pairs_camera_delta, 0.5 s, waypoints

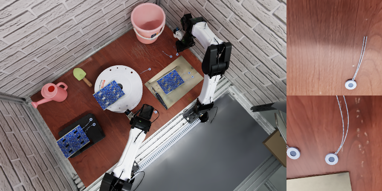R 258 -312 936, -4 22 97, 88 -46 14, 36. L -15 181 815, -3 23 97, 69 -70 19, 36. Camera 918, 0 -22 -98

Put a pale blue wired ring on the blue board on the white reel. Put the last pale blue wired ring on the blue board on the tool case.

R: position x=-7 y=-9 z=+3 rotation rx=-0.6 ry=+4.0 rz=+9.9 grip=+1 | L: position x=+37 y=+4 z=+10 rotation rx=+0.7 ry=+4.4 rz=+11.2
